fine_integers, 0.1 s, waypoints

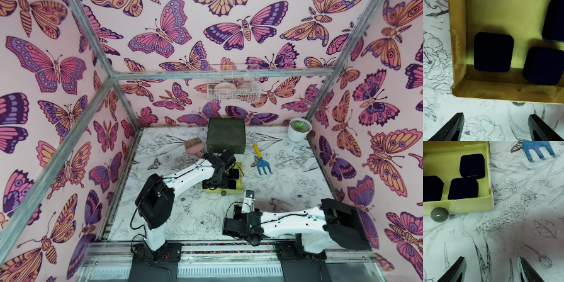R 159 -77 84, 71 -6 -70, -14 -99 -6, 57. L 263 49 101, 12 -3 -99, -1 -100 3, 68. Camera -105 61 898, 63 0 -78, -1 -100 -2
15916,-7745,8432,28826,-2408,12175,5669,26295,4905,10063,31104,-178,1816,6806

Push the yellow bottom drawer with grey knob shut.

17697,-4128,7409,28461,-2258,11971,5618,28672,7815,11442,30704,1159,2098,6748
